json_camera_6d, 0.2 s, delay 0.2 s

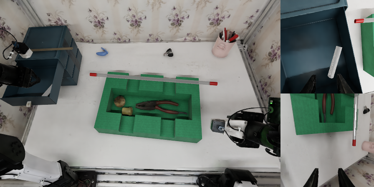R 299 98 551, -15 -6 99, 12 -99 -4, 32. L -406 -51 626, 16 10 98, 98 13 -17, 32. Camera 748, -4 -47 -88
{"right": {"position": [0.299, 0.098, 0.551], "rotation": [-0.981, -0.112, -0.160, 0.119, -0.992, -0.037], "gripper": 0.032}, "left": {"position": [-0.406, -0.051, 0.626], "rotation": [0.148, -0.986, 0.071, 0.976, 0.134, -0.174], "gripper": 0.032}}

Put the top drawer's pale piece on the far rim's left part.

{"right": {"position": [0.299, 0.098, 0.551], "rotation": [-0.981, -0.112, -0.160, 0.119, -0.992, -0.037], "gripper": 0.032}, "left": {"position": [-0.379, -0.050, 0.644], "rotation": [0.355, -0.932, 0.069, 0.881, 0.309, -0.358], "gripper": 0.032}}
